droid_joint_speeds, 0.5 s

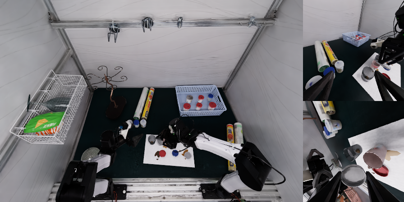R joints 42 90 53 -14 -22 76, 250 11 97, 18 67 -72, -37 -64 -68, 53. L joints -6 77 14 51 46 3, 300 155 137, 61 -78 -15, -77 -63 11, 94. Camera -83 62 905, 62 0 -78, -1 -100 -1

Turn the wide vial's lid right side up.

[-0.39, 0.49, -0.31, 1.99, -1.04, 0.51, 0.54, -0.16, 0.25, 0.17, 0.29, 0.29, -0.10, 0.00]
